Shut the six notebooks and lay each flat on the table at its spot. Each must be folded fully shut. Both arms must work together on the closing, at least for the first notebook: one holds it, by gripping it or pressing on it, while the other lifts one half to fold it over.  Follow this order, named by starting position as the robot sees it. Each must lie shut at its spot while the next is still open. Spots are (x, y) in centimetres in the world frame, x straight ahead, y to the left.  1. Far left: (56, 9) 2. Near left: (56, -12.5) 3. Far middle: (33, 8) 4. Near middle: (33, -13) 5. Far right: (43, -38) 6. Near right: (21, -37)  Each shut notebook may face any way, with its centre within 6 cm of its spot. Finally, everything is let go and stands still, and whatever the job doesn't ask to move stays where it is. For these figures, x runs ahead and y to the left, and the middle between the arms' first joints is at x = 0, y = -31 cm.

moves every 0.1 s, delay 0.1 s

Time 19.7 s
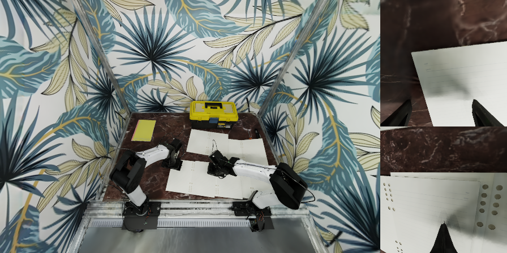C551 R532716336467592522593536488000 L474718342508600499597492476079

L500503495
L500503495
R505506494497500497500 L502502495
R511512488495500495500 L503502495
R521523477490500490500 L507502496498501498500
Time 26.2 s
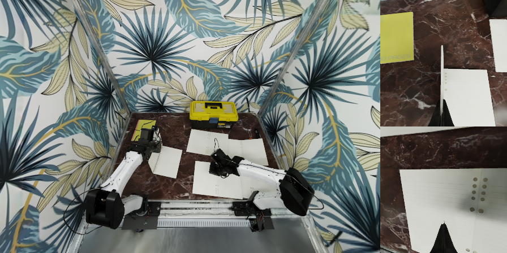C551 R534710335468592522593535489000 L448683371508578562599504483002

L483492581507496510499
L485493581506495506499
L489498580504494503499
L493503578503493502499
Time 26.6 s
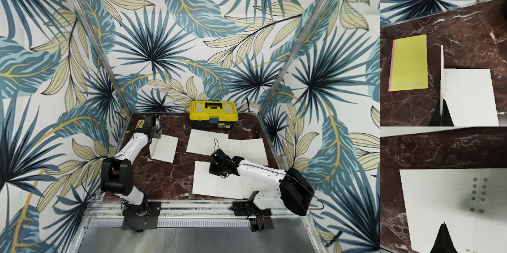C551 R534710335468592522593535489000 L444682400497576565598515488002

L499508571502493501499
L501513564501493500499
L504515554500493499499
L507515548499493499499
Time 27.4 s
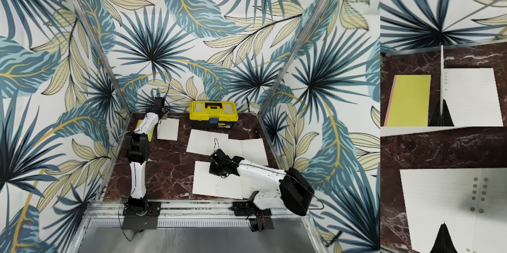C551 R534710334468592522593535489000 L449685436486571569598522497004

L525526500496496517514
L522530497496496514509
L517540495495496507519
L518546497496496502512
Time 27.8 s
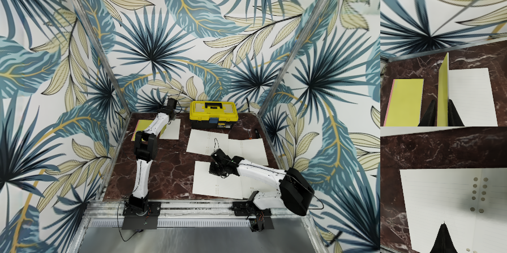C551 R534710334468592522593535489000 L460688436478569569594534497021

L519553499496496498515
L523558499497496496510
L523563498497497496508
L524564496497497496500
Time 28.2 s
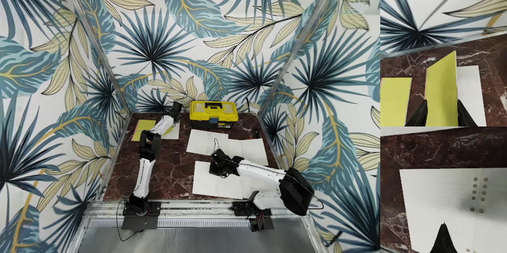C551 R534710334468592522593535489000 L467699437478570568595532497040

L521555497497497497500
L517546498498497498500
L514526499499497497500
L513508500500497495500
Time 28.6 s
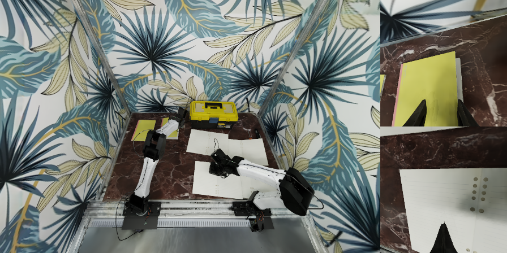C551 R534710334468592522593535489000 L474710436479572566595530497041

L509493500500497493500
L506486499499497491500
L504495496496498493500
L502500494496499495500
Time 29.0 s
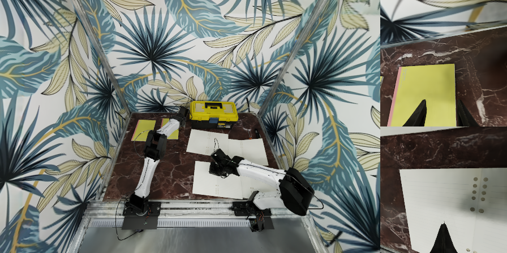C551 R534710334468592522593535489000 L477706437482571568597525499041

L502503494496500496500
L501506494496500497500
L501505494497500498500
L501504494497500498500
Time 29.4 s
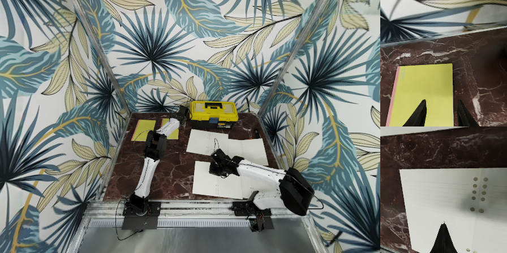C551 R534710334468592522593535489000 L477705437484572567597523499041

L501504495
L500503496
L500502497
L499501498
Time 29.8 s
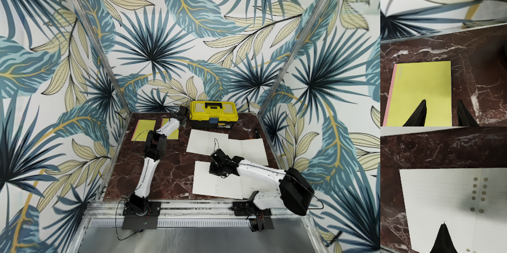C551 R534710334468592522593535489000 L478706436485574566598521498041

hold
hold
L500497501
L500496501
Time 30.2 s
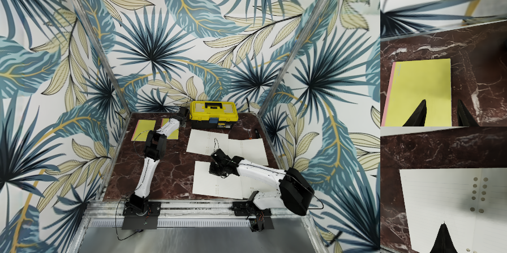C551 R534710334468592522593535489000 L477707435485574565598522498041

L500497501
L500497501
L500498501
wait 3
R503498506 L500498493499500499500
R507496513501501500500 L500497485498501498500
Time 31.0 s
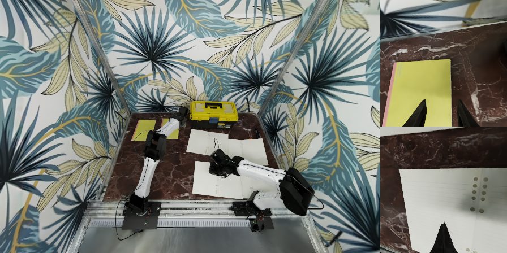C551 R534710334468592522593535489000 L477706435485574565598521498041

R518492532502502499500 L503496462495502495500
R527489547503502499500 L507494446493504492500
R535491561504501499500 L518494434490506488500
R537495564505498499500 L532495430489507485500
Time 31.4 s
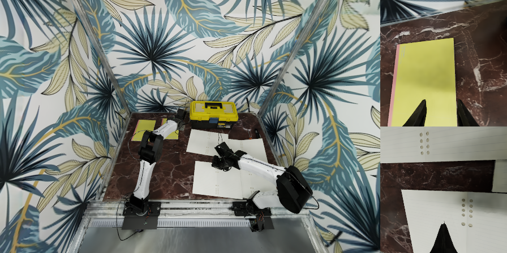C551 R540707346469591526592536483000 L475705422488580559598519495041

R537504565504497498500 L548504433486509482500
R536509565505496498500 L557516433481510481500
R531514561505495499500 L563530443476510480500
R527516557506495500500 L564540450473510480500
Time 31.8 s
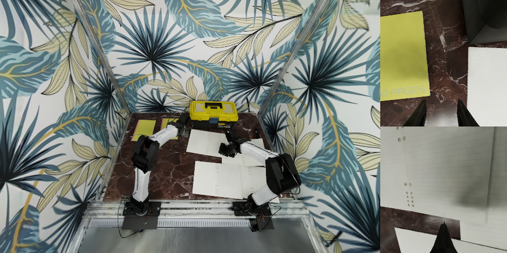C551 R556710371473592529592534479000 L492703400510587548598498483041

R517516539505495501500 L553543463475509483500
R509515525505495501500 L543548475478507486500
R502510510503496501500 L525543484483504492500
R500507504502497500500 L513535488488502496500
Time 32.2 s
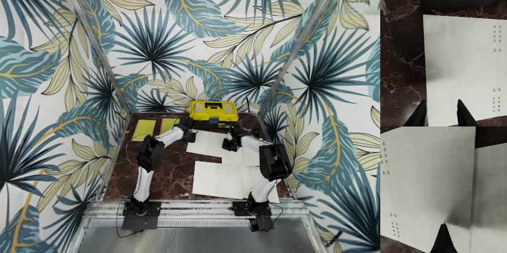C551 R561715380473591531592534481000 L504710392526591532596481478041

R500505501 L508524492493501498500
R500504500 L505519494495501499500
R501505499 L504519495495501500500
R501505499 L504519496496501501500
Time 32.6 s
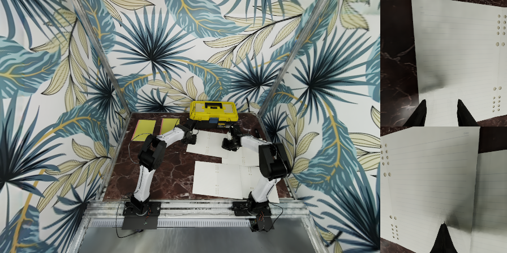C551 R561716381472591532592534483000 L505713390528592527595477478041

R501505498 L503519496496501501500
R501505497 L503519496496501501500
R501504497 L503518496496501501500
R501503498 L503516497496501501500
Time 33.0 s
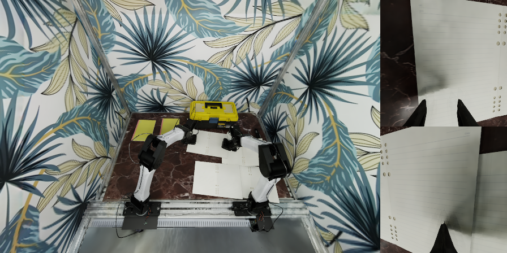C551 R561716381472591532593534484000 L505715390528593525595477478041

L503510498
L503503500
L501502499
L500502499
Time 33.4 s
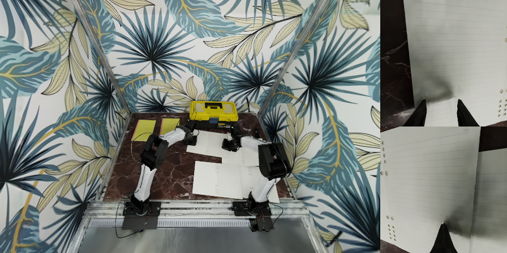C551 R561717381472591531593534484000 L506717390528593524595477478041

L500502499
L500502499
L499502499
L499502498
L499502498
L499502498
L499502498
L499502498
L499502498
L499502498
L499502498
L499502498
L499502498
L499502498
L499502499
R501504495497500499500 L497506494497500501500
R503508489494500499500 L495510489495500503500
R507518478489500497500 L491520477490500505500
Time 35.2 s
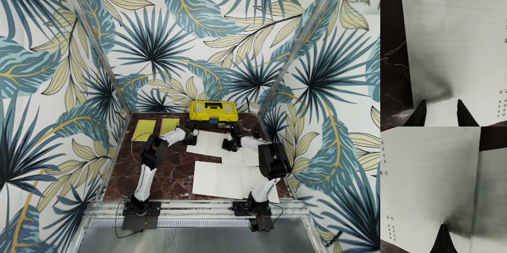C551 R561717380472591531593534483000 L507717390528593524595477478041

R510526467484500495500 L488529466486500508500
R511527463484498495500 L487530458485499508500
R513528459483497494500 L486532449484498509500
R513527457483495494500 L486531440484496509500
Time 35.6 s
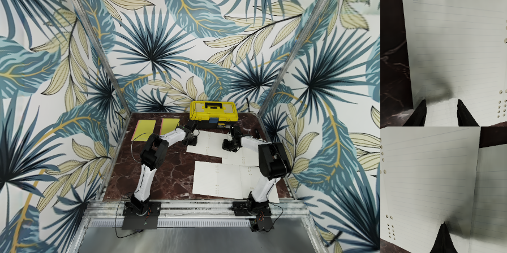C551 R561717380471591530592535484000 L507717389528593525595477478041

R514527454483494494500 L486531436483495509500
R514526454483494494500 L485529440484494509500
R514525455484494494500 L484527446485494508500
R512522463486495494500 L488517465490494505500
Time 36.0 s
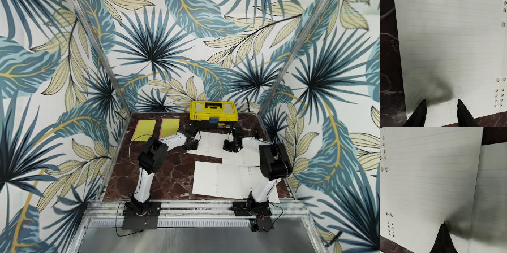C551 R562717378468590530593536490000 L508717380527593526596477482041

R509519471489497495500 L492507481495495503500
R508517476490498495500 L494496492497496501500
R507515480492499495500 L496485499500498500500
R507515480491499495500 L491481501496500502500
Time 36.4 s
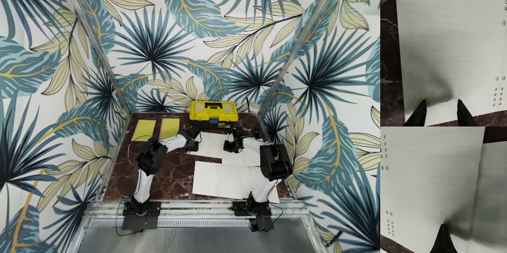C551 R562717378467590530593537492000 L508717378526593526596477486041

R507515479491499495500 L487478502492502503500
R506513482492499496500 L482479508489505504500
R505510485494500496500 L478485513487507505500
R504505489496500497500 L472495511485508507500
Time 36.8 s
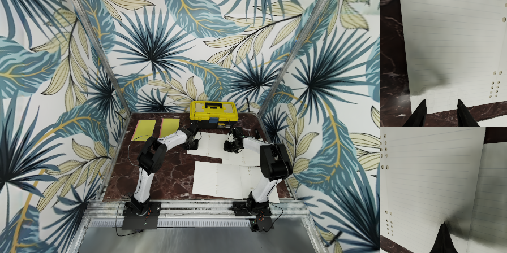C551 R562717378467590529593536493000 L506713380523596515597479486041

R502501494498499498500 L472500506483509507500
R502501494 L477502500486509506500
R502501494498500498500 L482503498489508504500
R503501494 L487503496494506502500
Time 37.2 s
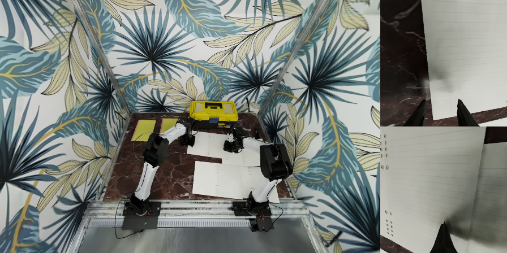C551 R562717378467590529593536493000 L499717382517599499597483483041

R503501494 L493502499497504501500
R503501494 L495500502
R503501494 L495502503
R503501494 L495503503
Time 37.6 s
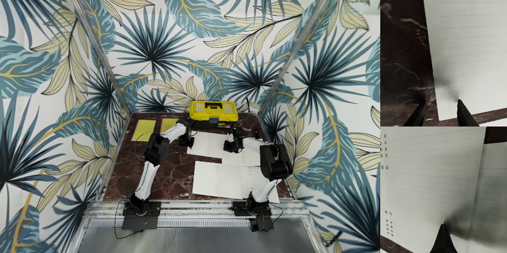C551 R562717378467590530593536493000 L498719381515599496597484480041

R502500495 L495503503
R502500495 L495503503
R502500496 L495503503
R501500498 L495503503
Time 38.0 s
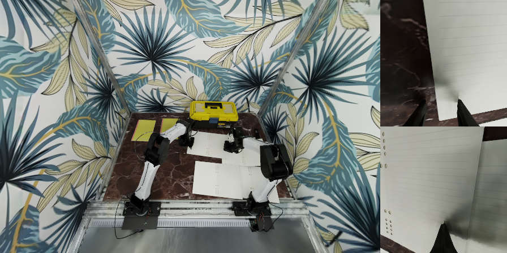C551 R562717377468590528593535492000 L498719381515599495597484480041

L495503503
L495503503
L495503503
L495503503
L495503503
R500498500 L495501503
R500496500 L495499503
R500489501 L495492503
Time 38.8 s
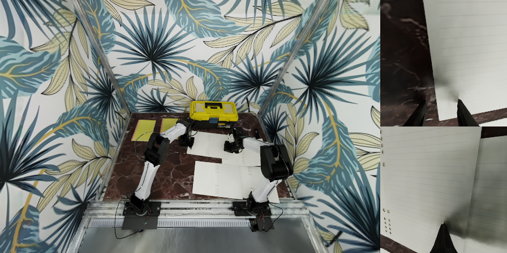C551 R563717376469591528593535492000 L498719381515599495597484480041

R499483502 L495486504
R497481508503501502500 L496482507500502500500
R494478516506503503500 L498478512501503499500
R492483523508504503500 L500483518502504499500
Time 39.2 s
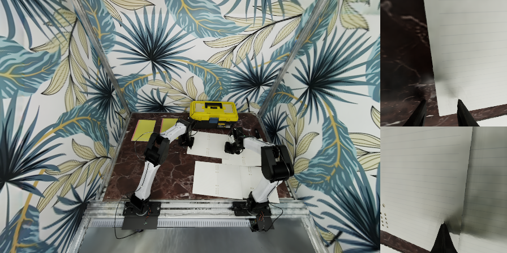C551 R564717373471593524594532490000 L499717381515599494597484479041

R490487527509506504500 L499490518501505499500
R490493525508505504500 L497499514501504499500
R490498523507504504500 L495504510501504499500
R491500519506502504500 L494504506
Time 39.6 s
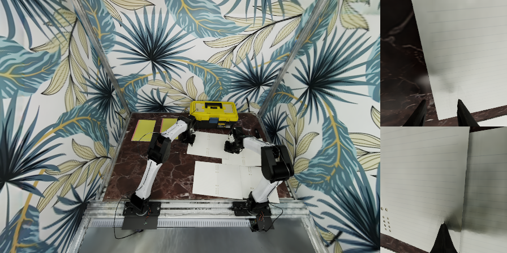C551 R564716376472592527594532487000 L500717386515599494596484475041

R492502515504502503500 L495504506
R492500513504501503500 L495505505501501499500
R492499512504501503500 L496505506
R492499512504501503500 L496503507
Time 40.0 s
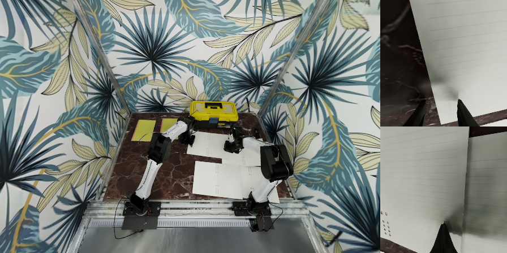C551 R564717376473592528594532486000 L500719385515599493595484474041

R492499512504501503500 L496504506
R492499511503500504500 L496504506
R492499511503500504500 L495504506
R493498510503500503500 L495504505
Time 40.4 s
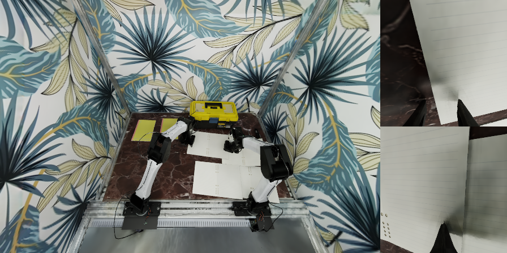C551 R564717377473592529594532486000 L500719385515599493595484474041

R494497508503500503500 L495504505
R495498506 L495504505
R497498504 L495504505
R498498502 L495504505
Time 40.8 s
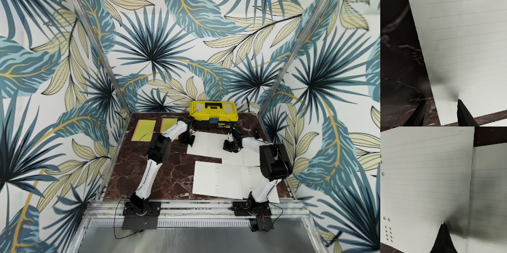C551 R562717379471591531593534486000 L500719385515599493595484474041

R499498501 L495504505
R499498500 L495504505
R500498501 L495504505
L495504505
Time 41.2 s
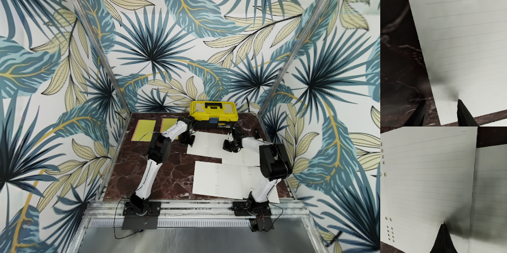C551 R562717379470590531593535487000 L500719385515599493595484474041

R502506491496500498500 L497503504
R504515481491500497500 L499503504
R507530463483500495500 L503503502
R510544447476500493500 L508502501501501498500
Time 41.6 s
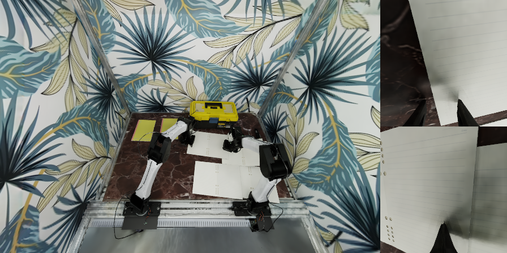C551 R562717379470591530593535486000 L500719385515599493595484474041

R511551439472499492500 L511503501501501497500
R513557431468499491500 L515503499501501496500
R512557431469499491500 L521502498501502494500
R512556431469499491500 L525502497501502493500
R512552433471499491500 L529501498503503490500
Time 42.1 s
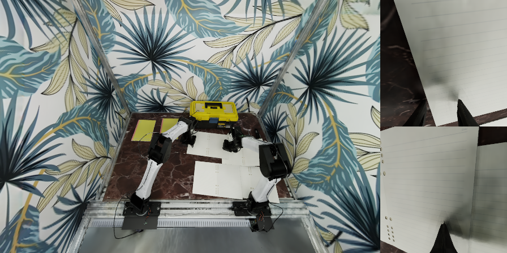C551 R562717379470591530593535486000 L502719385516598493595483474041

R512552433471499491500 L535500499505503486500
R512552433471499491500 L535498498513502483500
R512554433470499491500 L536497498520502480500
R512554433470499491500 L536495498526501479500
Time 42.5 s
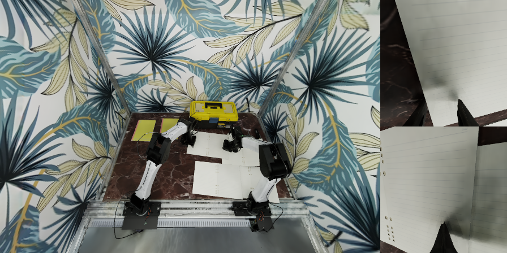C551 R562717379470591530593535486000 L502718385520598500595481474041

R512553433470499491500 L536494499529500479500
R512552433471499491500 L535492498529499478500
R512551433471499491500 L534491497528499478500
R512552433471499491500 L534489496519495475500
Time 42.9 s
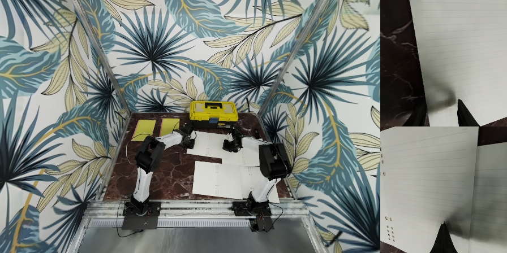C551 R562717379470591530593535486000 L502718384530590533594478474042

R512553433471499491500 L533486495510492472500
R512553433470499491500 L531480495503492471500
R512553433470499491500 L528475493499493471500
R512553433471499491500 L523466492497496473500
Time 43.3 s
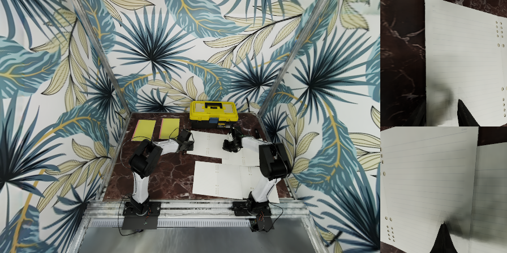C551 R562717379470591530593535486000 L502717385536581546593466486042

R512552433471499491500 L519458491495499475500
R512552433471499491500 L519453493496503471495
R512553433470499491500 L518448499498504467495
R513553433470499491500 L520448502501505463490
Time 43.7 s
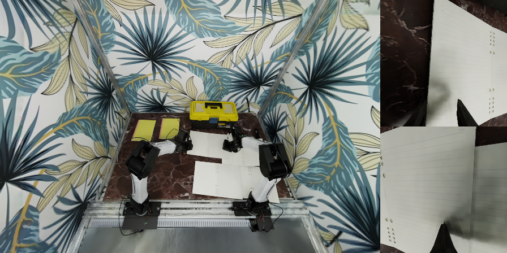C551 R562717379470591530593535486000 L501714383547578542587450496038

R513553433470499491500 L522448506503505462492
R513552433471499491500 L526451506506505465484
R513552433471499491500 L530450507508505467487
R513552433471499491500 L526453508510505474491
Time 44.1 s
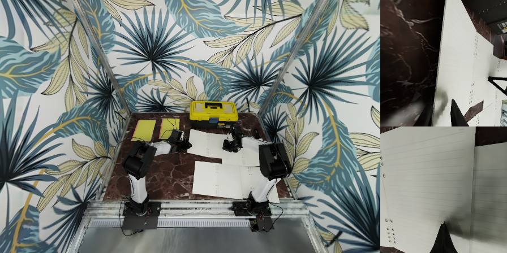C551 R562717379470591530593535486000 L504711382566565538570429501019

R513553433470499491500 L518459510510503481500
R513553433470499491500 L511466510510502487500
R513553433470499491500 L506471510509501491500
R512552433471499491500 L504475509509501494500
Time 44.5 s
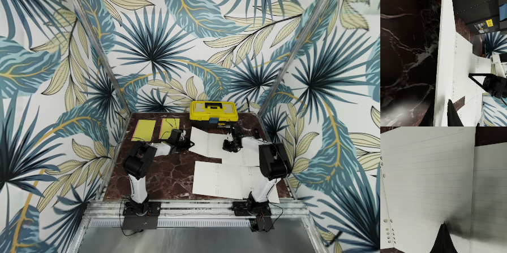C551 R562717379470591530593535486000 L508707382573557537562421499016

R513552433471499491500 L503476509509500495500
R513552433471499491500 L503478508508500495500
R513553433470499491500 L502481507507500496500
R513553433470499491500 L501484505505500497500
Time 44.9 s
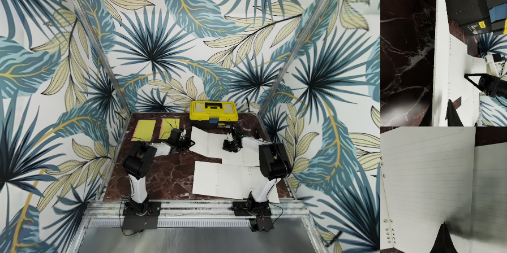C551 R562717379470591530593535486000 L509704383575553539559419496016

R513553433470500491500 L500488503504500499500
R513552433471499491500 L499493502
R513552433471499491500 L499498501
R513553433471499491500 L498502501
